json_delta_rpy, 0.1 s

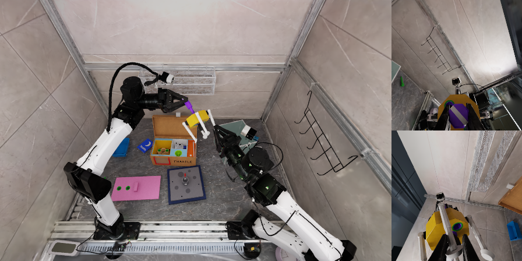R 251 -132 456, 87 47 14, 17 -1 -99, 18. L 349 -11 510, -1 -100 4, -48 4 87, 18. Camera -131 -48 905, 65 -1 -76, 0 -100 1

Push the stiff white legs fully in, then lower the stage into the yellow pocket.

{"right": {"position": {"x": 0.3, "y": -0.8, "z": 1.3}, "grip": 0.16}, "left": {"grip": 0.00}}
